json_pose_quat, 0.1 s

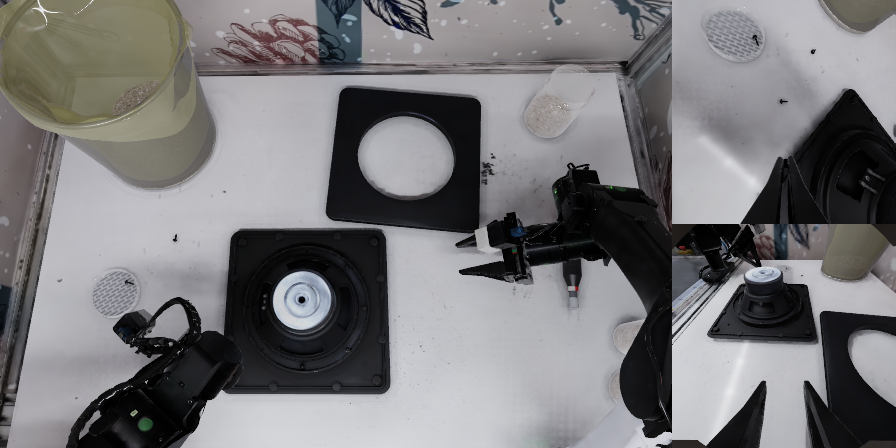R 335 -193 98, -5 88 -48, 100 6 0, 41. L 209 232 70, 54 16 -82, 67 -68 31, 7. Camera 147 2 848, 31 1 -95, 0 -100 -1
{"right": {"position": [0.335, -0.193, 0.098], "rotation": [0.373, -0.590, -0.625, -0.349], "gripper": 0.041}, "left": {"position": [0.209, 0.232, 0.070], "rotation": [0.043, 0.867, 0.400, 0.293], "gripper": 0.007}}

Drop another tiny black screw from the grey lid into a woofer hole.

{"right": {"rotation": [0.374, -0.591, -0.624, -0.349], "gripper": 0.040}, "left": {"position": [0.209, 0.209, 0.086], "rotation": [0.053, 0.879, 0.300, 0.366], "gripper": 0.000}}
